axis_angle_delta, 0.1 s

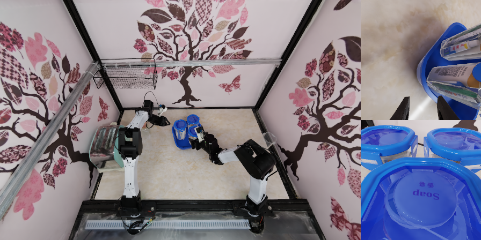R 407 -32 86, 80 47 -37, 51 -86 1, 84. L 513 162 96, 21 -66 -72, -49 -71 50, 35. Camera -124 50 910, 63 2 -77, 0 -100 -2

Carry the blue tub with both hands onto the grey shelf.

right position: -2.5 -1.5 0.9; rotation: -0.57 0.68 -0.46 0.9; gripper: 8.4
left gripper: 3.4
